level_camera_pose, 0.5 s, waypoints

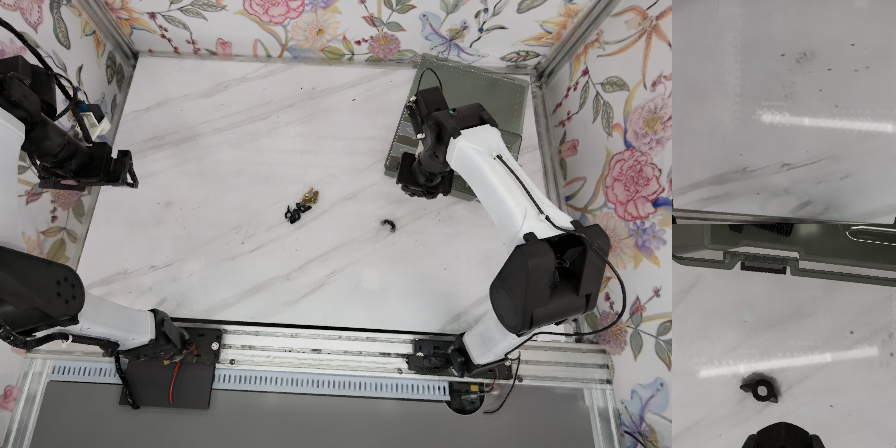R 167 676 294, -5 100 2, 97 5 -23, 23. L -424 594 272, 0 100 -1, 100 0 5, 95. Camera 792, 0 95 31, 100 0 0
R542669324495600502597505477023 L394649318500600499600500505095

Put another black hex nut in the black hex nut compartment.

R581674356491600500594508467000
